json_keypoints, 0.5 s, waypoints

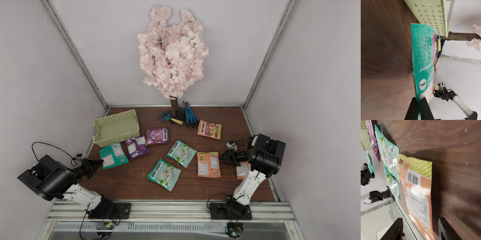R 255 -302 45, 5 84 -54, -12 -54 -84, 46. L 225 394 91, 68 -62 -40, 31 -26 91, 5. Camera -125 -71 871, 65 2 -76, 1 -100 -2
{"right": {"points": [248.5, -402.8, 110.3, 258.6, -284.5, 72.7, 250.5, -320.0, 17.3]}, "left": {"points": [144.1, 468.0, 139.4, 229.0, 390.9, 102.1, 221.4, 397.4, 79.5]}}

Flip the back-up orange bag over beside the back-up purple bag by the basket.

{"right": {"points": [237.8, -400.0, 98.8, 244.6, -280.7, 63.7, 241.2, -315.7, 7.2]}, "left": {"points": [143.9, 467.8, 139.4, 228.2, 391.4, 100.0, 222.0, 396.6, 81.7]}}
